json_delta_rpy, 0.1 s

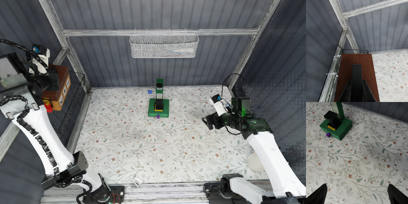R 296 -247 245, 64 30 -70, 42 -91 -1, 92. L 337 442 507, 90 17 -41, 5 -96 -28, 14. Camera -122 54 880, 63 -1 -77, -2 -100 -1

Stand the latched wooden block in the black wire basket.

{"left": {"position": {"x": 0.7, "y": 3.1, "z": -1.0}, "rotation": {"roll": 0.1, "pitch": 0.1, "yaw": 0.1}, "grip": 0.00}}
